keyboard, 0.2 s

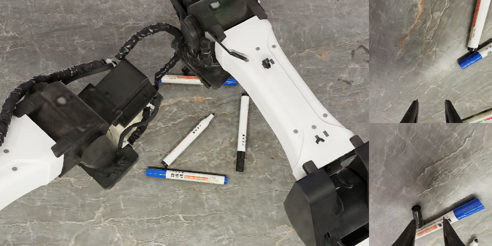R 30 718 264, -6 99 11, 71 12 -69, 35. L -119 679 99, 1 100 0, 72 0 -69, 32. Camera 751, 0 98 22, 100 0 0

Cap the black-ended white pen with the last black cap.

R> f1
